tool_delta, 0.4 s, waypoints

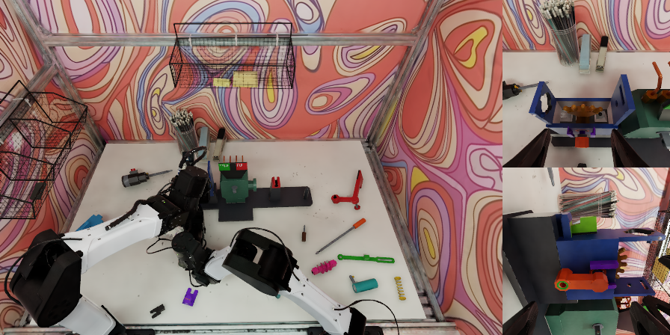R -181 792 497, -2 0 100, 6 -100 1, 87. L -178 703 533, -7 51 86, 100 5 5, 59. Camera 880, 0 77 64, 100 0 0

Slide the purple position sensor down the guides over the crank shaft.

R464496473503496506501 L525426450500495504501
